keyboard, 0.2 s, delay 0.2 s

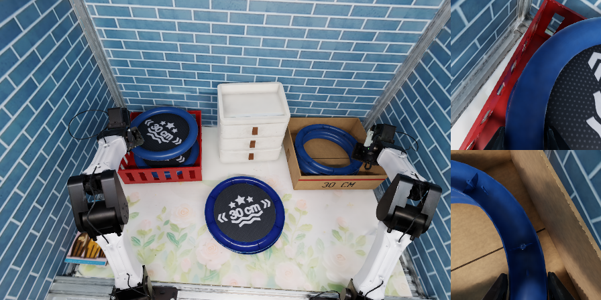R 591 791 603, 24 80 55, 92 -1 -39, 36. L -353 727 605, -20 77 60, 86 -16 48, 36. Camera 885, 2 79 62, 100 -3 0

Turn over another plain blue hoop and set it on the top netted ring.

R> x12 L> x36
